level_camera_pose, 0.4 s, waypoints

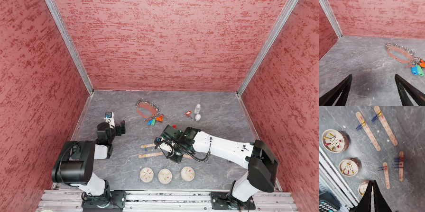R 78 774 308, -18 98 11, 40 -3 91, 4. L -249 783 513, 3 37 93, 100 -7 0, 92. Camera 882, 1 77 63, 100 -1 0
R519693327482598511540497591004 L438696378503537593600493500092

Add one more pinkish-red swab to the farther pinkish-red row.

R526694335498600508571495570000
